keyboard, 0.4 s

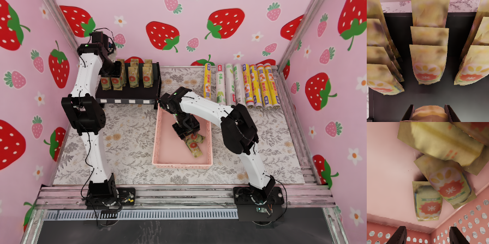R 18 811 411, 17 98 -12, 87 -9 49, 48. L -333 709 692, -1 91 42, 100 3 -4, 32. Camera 889, -1 86 51, 100 1 0

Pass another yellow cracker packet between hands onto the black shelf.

R> d3 f11 s4 x1 L> f2 w6 x2
